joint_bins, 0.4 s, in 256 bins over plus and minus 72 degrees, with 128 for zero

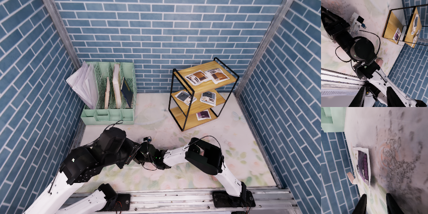R joints 65 131 72 29 -3 89, 238 227 23, 32 81 -49, -19 -46 -87, 29. L joints -44 45 68 -68 0 -90, 145 158 289, 50 -50 -71, 50 -51 70, 29. Camera -141 80 898, 64 -4 -77, -3 -100 2

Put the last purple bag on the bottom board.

128 135 136 127 128 128 86 128 128 128 128 128 128 86
